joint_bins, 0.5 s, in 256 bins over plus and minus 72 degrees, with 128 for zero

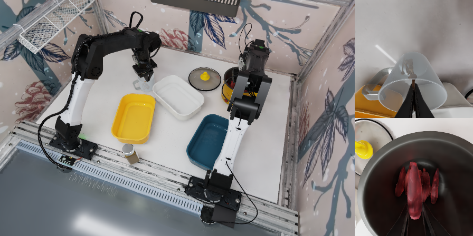R joints -1 127 113 -61 -7 -17, 491 -293 100, 25 12 -96, 29 -96 -4, 27. L joints -21 132 113 -71 2 -71, 420 144 61, -1 -3 -100, 78 -63 1, 4. Camera -252 -246 842, 53 18 -83, 33 -94 0

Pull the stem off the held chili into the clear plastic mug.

128 128 128 128 128 128 66 128 129 127 130 128 128 2
